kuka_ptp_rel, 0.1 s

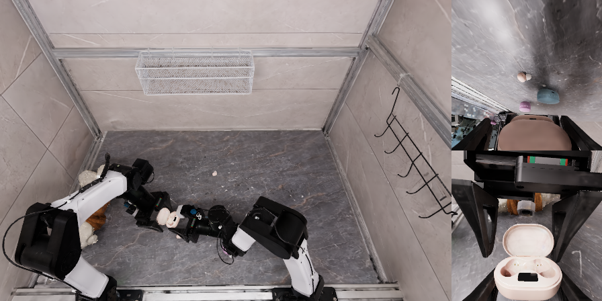R joints 54 117 37 70 -21 -3, 230 115 88, 25 96 -16, 97 -25 -1, 59. L joints -15 93 63 -64 30 -90, 233 152 100, -19 -47 -86, 96 -27 -6, 76. Camera -122 -53 891, 64 -1 -77, -1 -100 0

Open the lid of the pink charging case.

R: GRIP(51.6)
L: PTP_REL {A1 0.18, A2 -0.05, A3 0.05, A4 0.06, A5 0.14, A6 0.05}
L: GRIP(75.7)
